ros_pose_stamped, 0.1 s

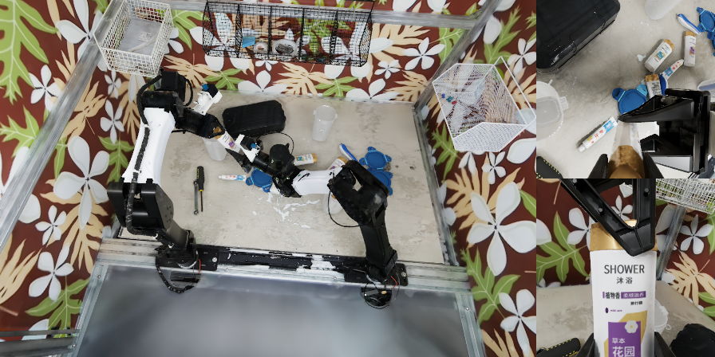R 332 186 188, 44 90 3, 88 -43 20, 39. L 340 221 255, 33 -56 -76, -48 -79 38, 24. Camera -178 43 944, 47 2 -88, 7 -100 2
right_pose: {position: {x: 0.3319, y: 0.1864, z: 0.1884}, orientation: {x: -0.550, y: -0.428, z: -0.643, w: 0.318}}
right_gripper: {position: 0.0388}
left_pose: {position: {x: 0.3401, y: 0.2209, z: 0.2550}, orientation: {x: 0.917, y: -0.196, z: 0.235, w: 0.255}}
left_gripper: {position: 0.0243}

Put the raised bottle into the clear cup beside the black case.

right_pose: {position: {x: 0.3328, y: 0.1861, z: 0.1876}, orientation: {x: -0.553, y: -0.427, z: -0.641, w: 0.319}}
right_gripper: {position: 0.0605}
left_pose: {position: {x: 0.3383, y: 0.2203, z: 0.2546}, orientation: {x: 0.918, y: -0.195, z: 0.231, w: 0.258}}
left_gripper: {position: 0.0201}
